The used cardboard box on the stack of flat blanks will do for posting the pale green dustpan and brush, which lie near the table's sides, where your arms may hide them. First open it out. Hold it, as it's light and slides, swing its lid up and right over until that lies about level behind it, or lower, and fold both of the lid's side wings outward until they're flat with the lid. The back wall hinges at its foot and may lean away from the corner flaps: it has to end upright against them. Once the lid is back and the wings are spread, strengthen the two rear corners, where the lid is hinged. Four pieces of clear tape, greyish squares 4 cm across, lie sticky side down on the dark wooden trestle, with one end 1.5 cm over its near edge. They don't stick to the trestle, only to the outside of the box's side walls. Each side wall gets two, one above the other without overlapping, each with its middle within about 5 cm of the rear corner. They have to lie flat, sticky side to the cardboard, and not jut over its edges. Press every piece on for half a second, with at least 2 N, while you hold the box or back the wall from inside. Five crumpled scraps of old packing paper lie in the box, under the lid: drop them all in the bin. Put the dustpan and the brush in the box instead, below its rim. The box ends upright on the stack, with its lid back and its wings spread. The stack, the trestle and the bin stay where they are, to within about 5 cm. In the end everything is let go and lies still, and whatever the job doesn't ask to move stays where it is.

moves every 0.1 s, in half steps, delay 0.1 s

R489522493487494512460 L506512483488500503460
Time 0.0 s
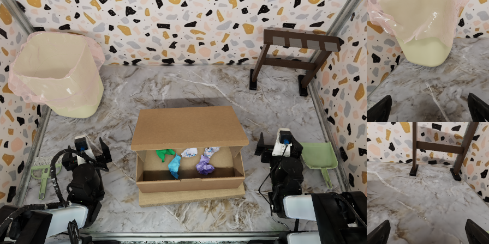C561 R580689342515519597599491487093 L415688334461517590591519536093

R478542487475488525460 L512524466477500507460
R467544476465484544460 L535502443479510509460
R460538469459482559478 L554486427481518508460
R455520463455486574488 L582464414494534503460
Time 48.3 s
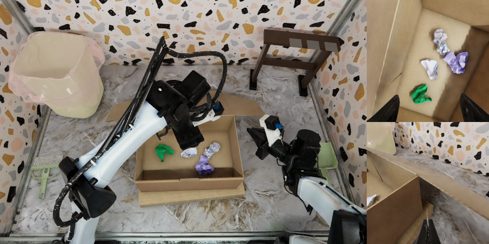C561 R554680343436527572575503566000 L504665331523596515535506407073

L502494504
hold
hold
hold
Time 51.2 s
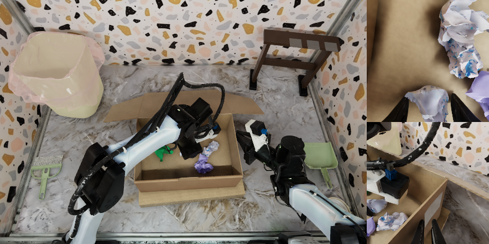C561 R543679338435526572574502567009 L505700333514599508536502407048

R542514479494492501500 L500498496498502500491
R551518490494494499500 L500498496498502500491
R548516498494498499500 L500498496498502500491
R539514503496498498500 L500498498498502500491
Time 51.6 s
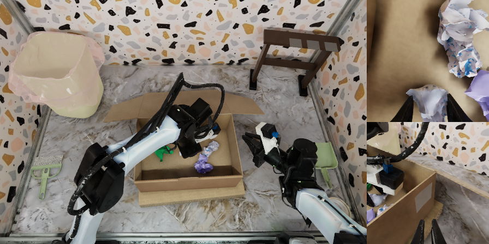C561 R551679337436526572575502566009 L505700332514599507536502407036

R518512502 L500498498500500500491
R508510503496496500500 L500498500500500500491
R500506502 L502498500500500500495
R500504502 L500498500500500500495
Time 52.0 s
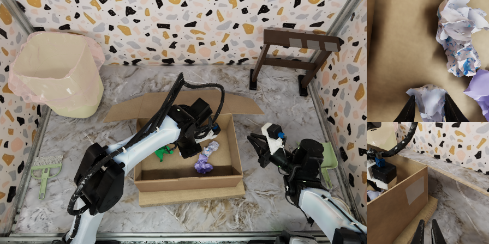C561 R554680337436526573576502565009 L505700332514599507536501407033

R500504502 L502498502500500500495
R500504502 L502498502502500500506
R502504504 L502498502
R502502504
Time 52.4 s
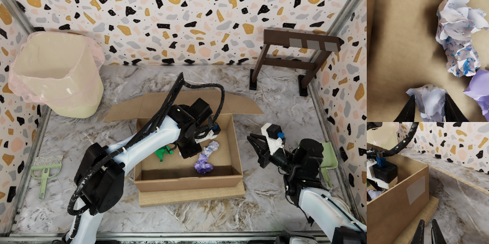C561 R554681337435526572575503566009 L505700332514599507536501407033

hold
hold
hold
hold
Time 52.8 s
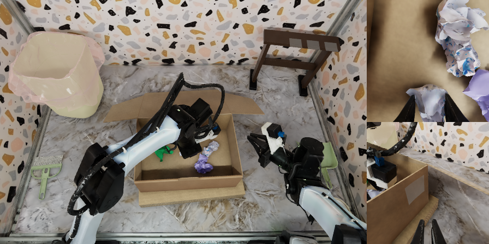C561 R554681337435527571574503567009 L505700332514599507536501407033

hold
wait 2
R501496492490500501500 L496482500
R500494486482498502500 L494466497502500498500
R506456485482500500500 L491424495505500493500
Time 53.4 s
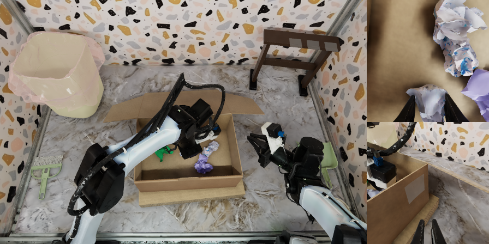C561 R554681337435529570574505567009 L504699331513599506536501407033

R512422484487500495500 L494384497511500489500
R529394503498506482500 L498336502520500479500
R541390519506512469500 L501312506523500475500
R556424546510522450540 L488308516527498475500
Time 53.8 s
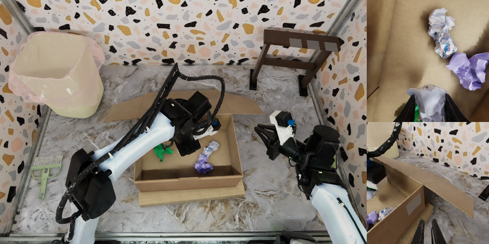C561 R558664339437530572576500566009 L504683330518598511536504407033

R570456564512532436540 L477316525529494476500
R580484581515540426540 L441344547532486482500
R586494592516544417540 L408364572537476486500
R582488595520544415531 L372388590539468491500
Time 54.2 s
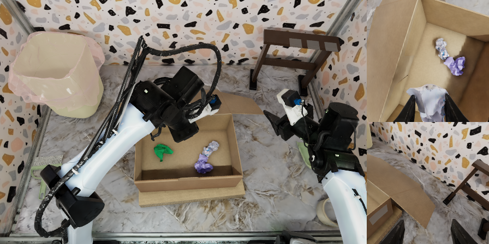C561 R567651350458537583579471554067 L501655333531592526539513409033

R584474597524544413512 L359396600543464493500
R586460594528544414500 L357400598544466495500
R586448596532544414500 L361404599544466495500
R584438597534544413500 L361410603544466495500
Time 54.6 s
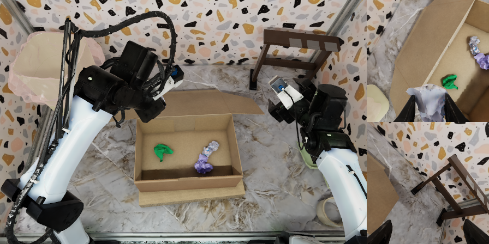C561 R578651364488542590568437538088 L478640344527585545556525421033

R582428597538544415500 L364404605548466494500
R578426595538542417500 L362390607552464494500
R575424592539542419500 L360378608556464493500
R566428583536538427500 L356372612560464493500
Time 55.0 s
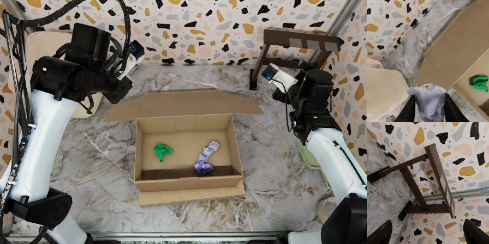C561 R588648380517531594540411522088 L456630357518577561570534437033

R557430572534534433500 L351386621560464495500
R545436557532528446500 L346414629556462495500
R534442546529524456500 L343432636556462497500
R524452533523518471500 L341458632554462498500
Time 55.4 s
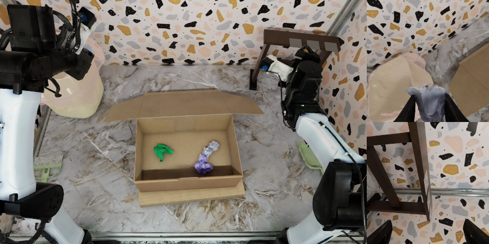C561 R596646392535516593512401512088 L431616369505560580582543463033

R515460522520512483500 L338472626552464498500
R507464511517510492500 L348490613544468499500
R504466503516508496500 L359486602540470499500
R504468500514508498500 L384488589534476500500
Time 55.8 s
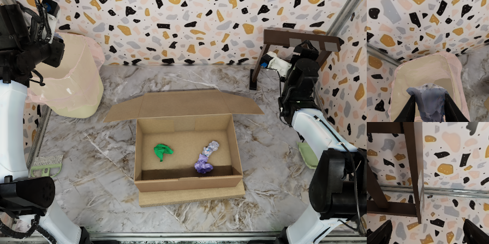C561 R598645396539509592503400509088 L406619383488549586588546485033

R502470500514506498500 L402496576528480499500
R502472500514506498500 L425494561522484499500
R502472500514506500500 L439484548520488500500
R500476500512504501500 L458468537520490502500
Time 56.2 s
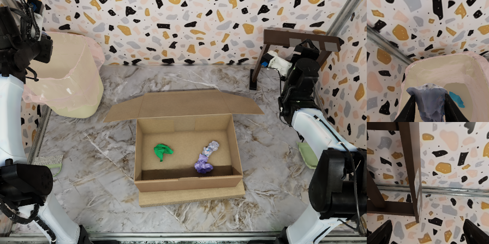C561 R598644396540507591502400507088 L394624390481547586589545495033

R498484500508502501500 L469458530522494501500
R500492500 L475460525520494502540
L477468523518494502540
L477472523516494502536
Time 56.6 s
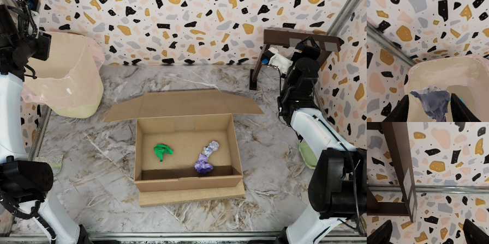C561 R598641396541503591502400502088 L392623392480546587589545497060

L477476523516496502515
L478476521516496502508
L482476516514496502500
L491480511510498503500
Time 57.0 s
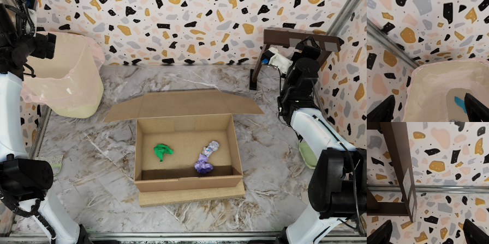C561 R598641396542503591502400502088 L390622393479543588589545500085

L499488508506500501500
L515504490494502503500
L531516472484504504500
L567524442470512506500
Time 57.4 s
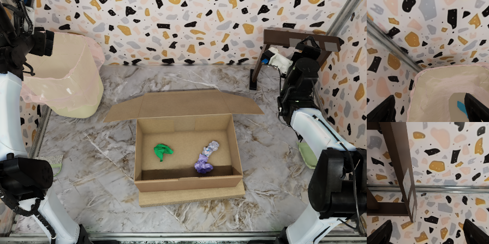C561 R598641396542503591502400502088 L389621395478540589589546502085

L598532412459516507500
L637528381451524510500
L652518361449528510500
L652522355449528512500
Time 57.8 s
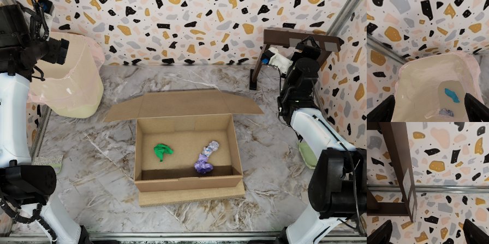C561 R598641396542503591502400502088 L404623387485552584588546487085

L644538358449526512500
L637556363447524514500
L631570365447524514500
L625588364445524513500
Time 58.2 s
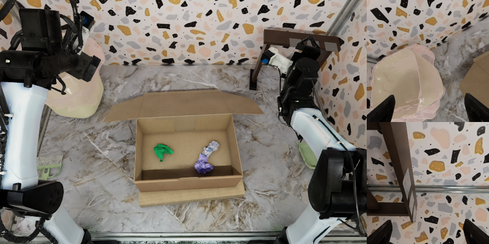C561 R598641396542503591502400502088 L430625371496566575581546465085

L619598365445522513500
L614598363445522515500
L614592363447522514500
L615586367449522514500
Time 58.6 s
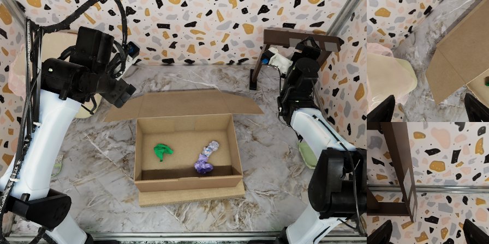C561 R598641396542503591502400502088 L455637356504581559572539442085

L611588372449524514500
L597600390452524516500
L586612407452524518500
L555614425456520517500
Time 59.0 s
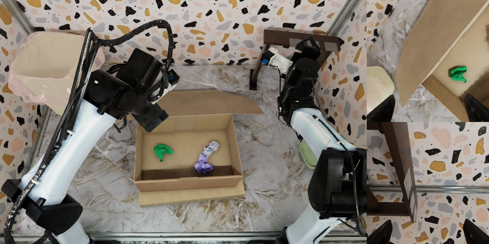C561 R598641396542503591502400502088 L477647341510589544560530426085

L533608436462516517500
L508588447468510516500
L499564456476508515500
L494542464481506512500
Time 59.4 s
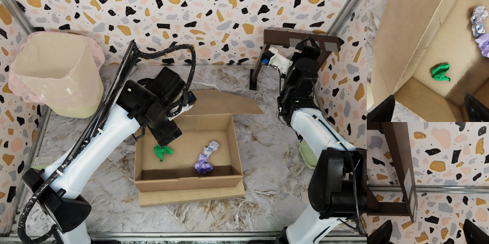C561 R598641396542503591502400502088 L484660336508595531553522418085

L490532465483504512500
L488526465485504512500
L486526465485504512500
L484526466483504512500
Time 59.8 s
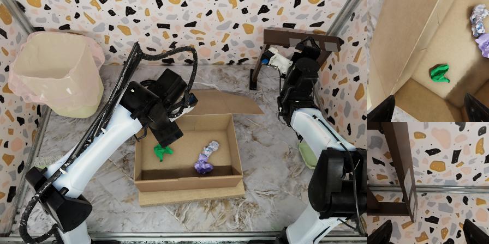C561 R598641396542503591502400502088 L485661336508595530553522418085

L484526466483504512500
L484520468485504512500
L485516474489502509500
L490510481493502507500
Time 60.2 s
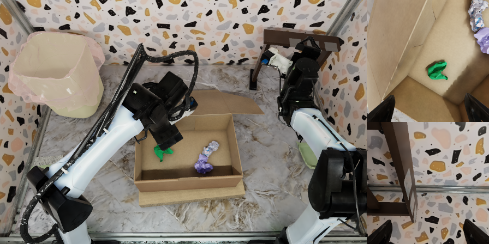C561 R598641396542503591502400502088 L484664333506596526551520416085

L493504491
L496498497
L498496500
L500496502
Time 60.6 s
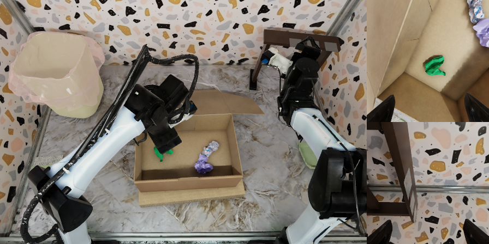C561 R598641396542503591502400502088 L483665331503597523550519416085

L500496502
L500496502
L500496502
L500496502
L500496502
L500496502
L500496502
R500504514 L498510504500506504500
R499508526 L497524506499514510500
R499514544 L497558508496520517500
R500518552500498500500 L497590512493524523500
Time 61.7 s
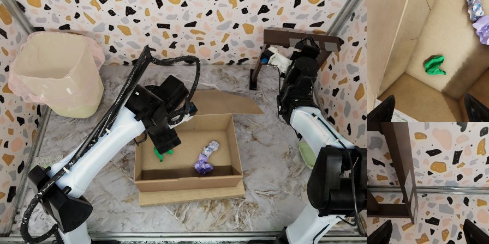C561 R598642398542503591502400503088 L483666331503597523547519414085

R502518550 L502614516494518521500
R501516544 L506620519498512514500
R500514530 L506604513501506508500
R501512522 L508584513502502504500
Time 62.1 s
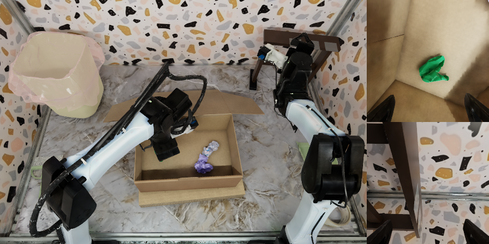C561 R598646406541504591502400503088 L481682330495599516537517409085

R502512514 L506566513
R502508514 L503558510502500502500
R499506512 L498550504500500504500
R499502512506500499500 L496542500499500506500
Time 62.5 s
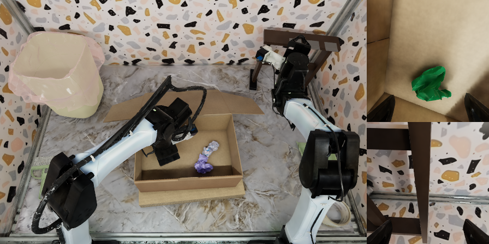C561 R598651408541506591502400506088 L481691330494599516537517409085

R501494508508500499500 L496532502499500506500
R501486506510500499500 L496526502499500506500
R500480504510500499500 L496520502499500506495
R500480504508500499500 L496518500499500506495
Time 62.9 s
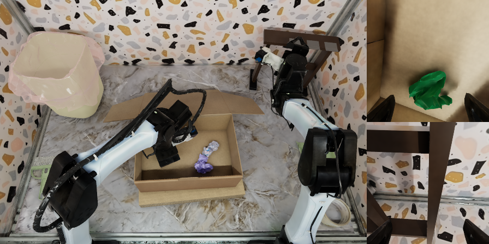C561 R598653409541507591502400506088 L481694330494599516537517409085

R500482504508500499500 L494518501499500506491
R500484504508500499500 L496518500499500506491
R500486502506500499500 L496516498498500504491
R500490502 L498510498498500504491
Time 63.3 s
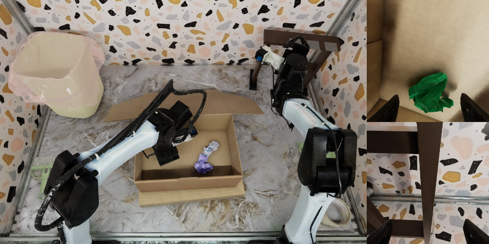C561 R598651409541505591502400504088 L481695330493598516537517409073

R498494502 L498504500500500502491
R500496500 L500500500500500500491
R500502500 L500498500500500500491
R500504500 L500498500500500500491
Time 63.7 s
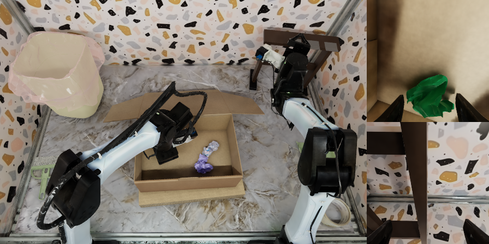C561 R598650410541503591502400502088 L481696330492598516536518408060

R500504500 L500498500500500500491
R500504500 L500498500500500500491
R500504500 L500498500500500500491
R500504500 L500498500500500500491
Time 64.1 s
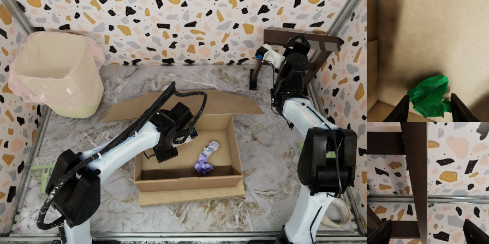C561 R598650410541503591502400502088 L481696330492598516536518408048

L500498500500500500491
L500498500500500500491
L500498500500500500495
L500498500500500500495
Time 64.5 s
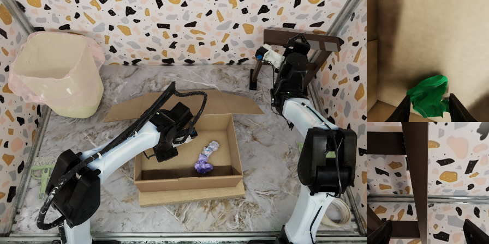C561 R598650410541503591502400502088 L481696330492598516536518408045

L500498500500500500495
L500498500500500500506
hold
hold
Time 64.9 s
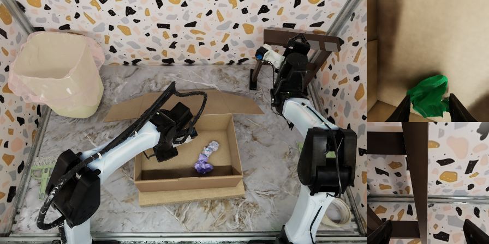C561 R598650410541503591502400502088 L481696330492598516536518408045

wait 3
R500502500500500500460 L498482498
R500502500500500500460 L493466495
R500502500500500500460 L493426493507500495500
R500502498500500500460 L491392491513500490500
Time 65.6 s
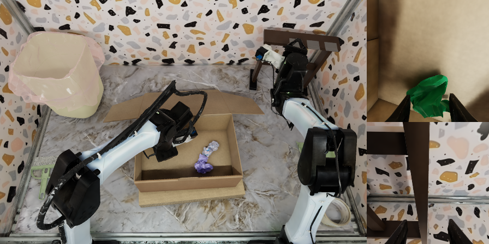C561 R598650410541503591502400503045 L480695330491598515536517408045

R500500498500500500461 L491344493520500485500
R500500498500500500480 L493312495528500481500
L487304508534498478500
R500504498 L475312513534496478500
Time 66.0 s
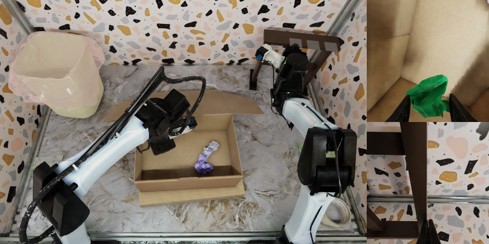C561 R598650410541503591502400502000 L481673331498597525537524410045

R500504498 L444336537536490482500
R500504498 L418354558538482481500
R500504500 L386374576538474483500
R500504500 L377380583538472483500
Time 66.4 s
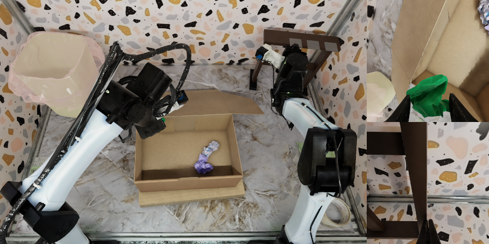C561 R598650410541503591502400502000 L474649337507590542546535418045

R500492498496500500500 L377382583540472483500
R500480498 L381380583540474483500
R498462482 L385380584542474483500
R496444464498500502500 L390382592544474481500
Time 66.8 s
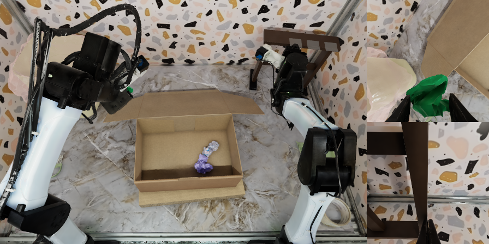C561 R598650410541503591502400503000 L452632350503581559562545436045

R484446421497496508500 L390398604546474480500
R476448386498494514500 L387408614548474480500
R463464376494486533500 L378418623554474479500
R450478389492480549500 L373416630562474478500
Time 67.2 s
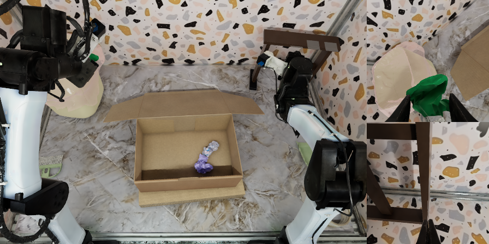C561 R597649398539511591505401510000 L431619364496568573576550458045

R435496399484472570500 L368436625560474481500
R426516402478466581500 L368456625558474483500
R422522401472462588500 L379480615550478484500
R423520396473462592500 L388488606544480485500
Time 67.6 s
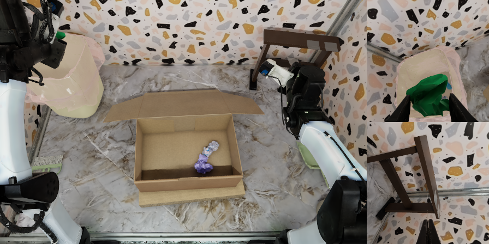C561 R589647382522526594532407518000 L408617379486554583584550482045

R423516394471462592500 L408482590541484487500
R427514392471462592500 L424476574537486491500
R425512392471460592500 L448474553532492494500
R422510390471460592500 L462474539526494495500
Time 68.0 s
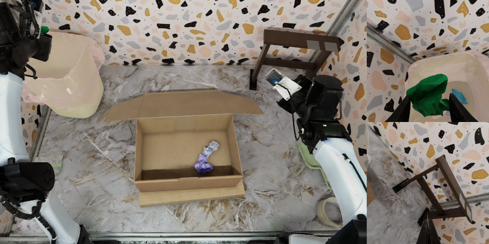C561 R579648368492539592562430536000 L393622390478548585588547496045

R422506390473458590500 L477472529522498497500
R422500390472458588500 L487472524520500498500
R429494398478460583500 L490468519520500498540
R434490403481462579500 L492464517520502498540
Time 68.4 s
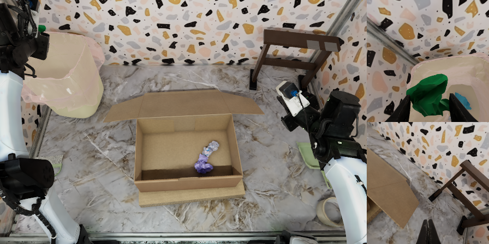C561 R571650353460539583577464553000 L390624392477546586588547498053

R442510420488466566500 L492466515520502498524
R448522438497472555500 L492466515518502500500
R455548463505482538500 L492470513516500500500
R461566480511490523500 L495474511512500501500
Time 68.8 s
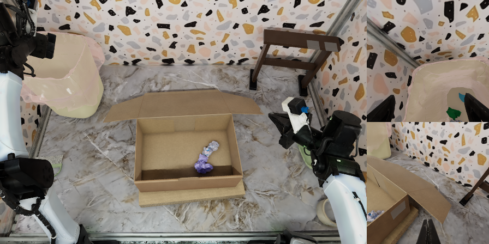C561 R564657341440530574576494565000 L390622393478544587589546500085

R467576496516494512500 L513488494504498498500
R469582508517496504500 L528502479493496495500
R470578518514498502500 L564514450483496490500
R474570521512502501500 L595512422474496489500
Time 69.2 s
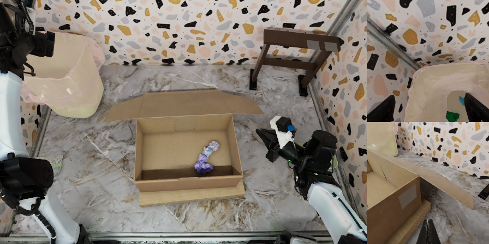C561 R558676339435527571574501567000 L390623394478543588590544501085

R478550533510504501500 L634504393468498488500
R479540541508504501500 L650492377468498488500
R480530537504502502500 L652500371468496486500
R483526526500500502500 L644518372464494486500
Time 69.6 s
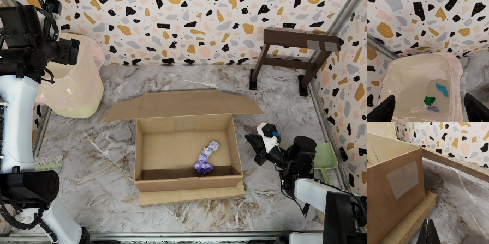C561 R554690341434529570573503568000 L413623384485554583593537493085

R492506519 L636540377462494486500
R496492517506502501500 L633554379460494487500
R500484514508502501500 L628560378460494489500
R499484512506502501500 L626558376462492488500
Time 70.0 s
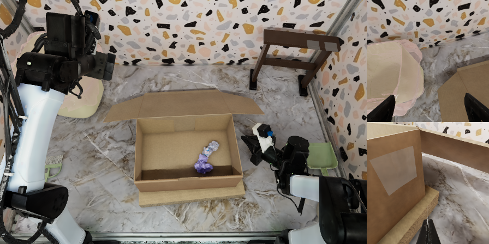C561 R552694343434529569573505568000 L441627369494567574595526484085

R499488510 L622558377463492490500
R499492510 L620558379463494490500
R499492508 L619560381463494492500
R499492508 L619564387461494493500
